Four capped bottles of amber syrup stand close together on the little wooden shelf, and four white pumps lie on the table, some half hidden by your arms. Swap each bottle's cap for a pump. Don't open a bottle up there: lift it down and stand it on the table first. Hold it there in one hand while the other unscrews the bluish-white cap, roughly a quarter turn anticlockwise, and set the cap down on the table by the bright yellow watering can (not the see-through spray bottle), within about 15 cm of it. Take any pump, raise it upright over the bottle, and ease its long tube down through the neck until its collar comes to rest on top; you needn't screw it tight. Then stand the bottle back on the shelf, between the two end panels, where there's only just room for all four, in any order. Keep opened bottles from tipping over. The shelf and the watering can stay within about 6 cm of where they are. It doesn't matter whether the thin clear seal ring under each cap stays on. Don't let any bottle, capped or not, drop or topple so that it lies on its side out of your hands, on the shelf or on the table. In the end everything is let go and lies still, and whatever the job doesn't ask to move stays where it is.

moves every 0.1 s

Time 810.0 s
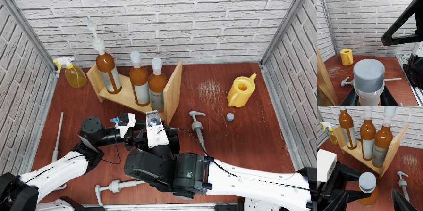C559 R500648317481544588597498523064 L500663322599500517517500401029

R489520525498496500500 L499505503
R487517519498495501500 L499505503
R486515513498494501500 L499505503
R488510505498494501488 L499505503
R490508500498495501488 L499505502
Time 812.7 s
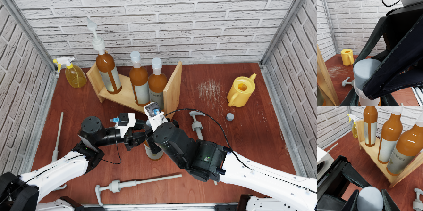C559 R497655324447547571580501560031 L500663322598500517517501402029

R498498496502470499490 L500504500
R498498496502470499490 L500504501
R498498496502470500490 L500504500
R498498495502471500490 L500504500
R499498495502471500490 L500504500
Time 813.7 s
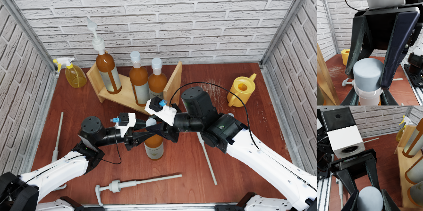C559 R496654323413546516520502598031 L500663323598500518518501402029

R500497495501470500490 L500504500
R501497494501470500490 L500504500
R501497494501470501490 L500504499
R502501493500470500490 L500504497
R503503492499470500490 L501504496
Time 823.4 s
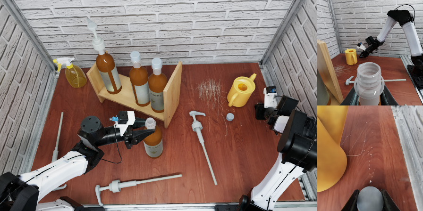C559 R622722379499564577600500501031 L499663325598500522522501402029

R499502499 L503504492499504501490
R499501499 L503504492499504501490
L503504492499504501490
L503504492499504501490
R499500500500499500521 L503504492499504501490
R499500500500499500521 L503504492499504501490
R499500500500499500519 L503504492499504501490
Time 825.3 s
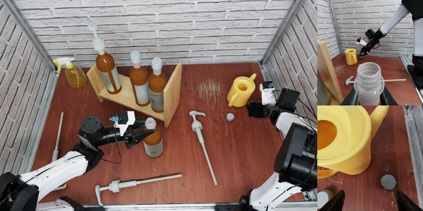C559 R611708371493572569600502507074 L499663325598500522522501402029

R473492482489499498500 L503504492499504501490
R464490482489498497500 L503504492499504501490
R473489485492499497500 L503504492499504501490
R475492483491501498500 L503504492499504501490
R473497480489503498500 L503504492499504501490
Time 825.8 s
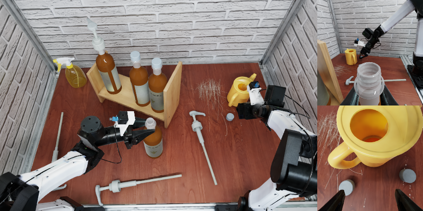C559 R598707367491580560599501513074 L499663325598500522522501402029

R465498478487502498500 L503504492499504501490
R473495482491502499500 L503504492499504501490
R476494481490503498500 L503504492499504501490
R475493481489504498500 L503504492499504501490
R468491480488504497500 L503504492499504501490
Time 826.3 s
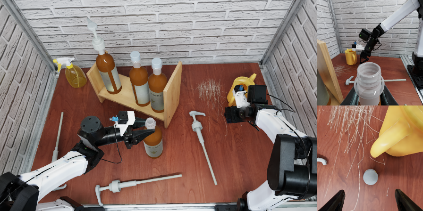C559 R583709361491588547599502516074 L499663325598500522522501402029

R475487486492503498500 L503504492499504501490
R478483488492504497500 L503504492499504501490
R477482486491505497500 L503504492499504501490
R470482484489505496500 L503504492499504501490
R476486486491504497500 L503504492499504501490
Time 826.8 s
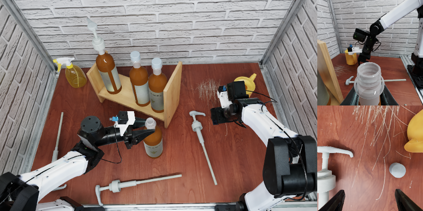C559 R568706357491593536598502519074 L499663325598500522522501402029

R478489483489504497500 L503504492499504501490
R478493480487504496500 L503504492499504501490
R473493479485503496500 L503504492499504501490
R477494482487502496500 L503504492499504501490
R484495482488503496500 L503504492499504501490
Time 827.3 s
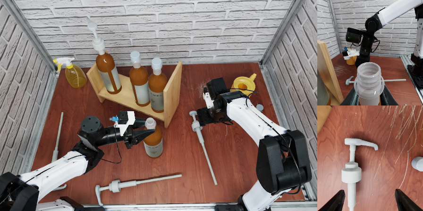C559 R555704352492597524598503521074 L499663325598500522522501402029

R489496483489504495500 L503504492499504501490
R488495484490503495500 L503504492499504501490
R488495486491502496500 L503504492499504501490
R493495487492502496500 L503504492499504501490
R497494489493503496500 L503504492499504501490
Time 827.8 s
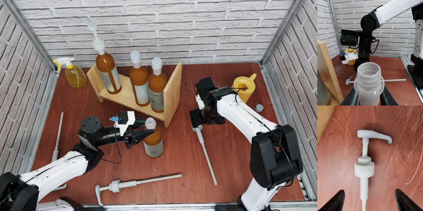C559 R548704348494599514598502521074 L499663325598500522522501402029

R500494491495503496500 L503504492499504501490
R500494492496502497500 L503504492499504501490
R499495493496502497500 L503504492499504501490
R498495493496501497500 L503504492499504501490
R496495493496501497500 L503504492499504501490
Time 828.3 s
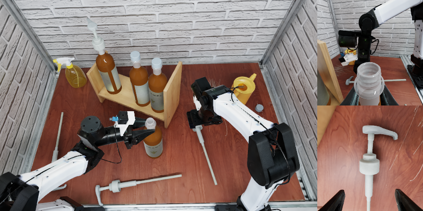C559 R546704347495599511598502520074 L499663325598500522522501402029

R499494494496501497500 L503504492499504501490
R501494495497502497500 L503504492499504501490
R504494496497502497500 L503504492499504501490
R505495495498502497500 L503504492499504501490
R504495496498501497500 L503504492499504501490
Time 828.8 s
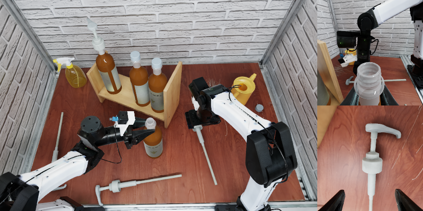C559 R545704346496600509598502520074 L499663325598500522522501402029

R504495496498501497500 L503504492499504501490
R504495497 L503504492499504501490
R504497498 L503504492499504501490
R503499498 L503504492499504501490
L503504492499504501490
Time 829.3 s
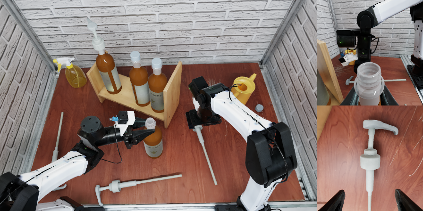C559 R546703345498600507598500519074 L499663325598500522522501402029

L503504492499504501490
L503504492499504501490
L503504492499504501490
R499506504 L503504492499504501490
R499513506499501500500 L503504492499504501490
R498525511497501500500 L503504492499504501490
R498535515496502500500 L503504492499504501490
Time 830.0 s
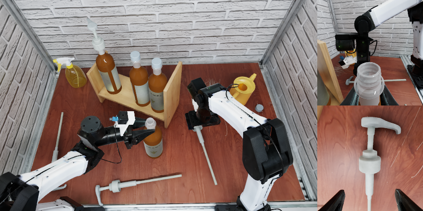C559 R545708346500600503598499519074 L499663325598500522522501402029

R497539519496502501500 L503504492499504501490
R497540520496502501500 L503504492499504501490
R497531519498502502500 L503504492499504501490
R498523516499502502500 L503504492499504501490
R498511511501501503491 L503504492499504501490
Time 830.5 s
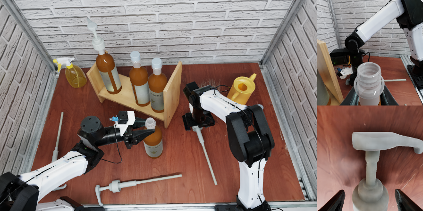C559 R545722350503600496598497518072 L499663325598500522522501402029

R499504508502501503491 L503504492499504501490
R499500505502501503495 L503504492499504501490
R500500504 L503504492499504501490
R500500503 L503504492499504501490
R500500502 L503504492499504501490
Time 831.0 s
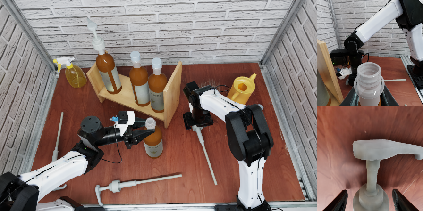C559 R544723352502600498598498518066 L499663325598500522522501402029

R501500502500501502492 L503504492499504501490
R500500501500500501492 L503504492499504501490
R500500499500500501495 L503504492499504501490
L503504492499504501490
L503504492499504501490
